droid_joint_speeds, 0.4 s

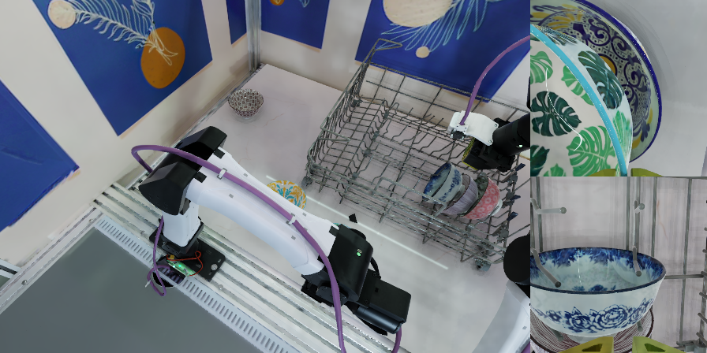R joints 12 128 140 -86 -12 -79, 462 -174 204, 22 27 -94, 97 3 24, 6. L joints -85 104 83 -69 -25 6, 102 -18 112, 41 5 -91, -91 1 -41, 3. Camera -119 -10 707, 48 31 -82, 54 -84 -1

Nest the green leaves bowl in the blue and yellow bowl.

[0.00, 0.00, 0.00, 0.00, 0.00, 0.00, 0.95, 0.00, 0.03, -0.11, 0.14, 0.00, -0.01, 1.00]
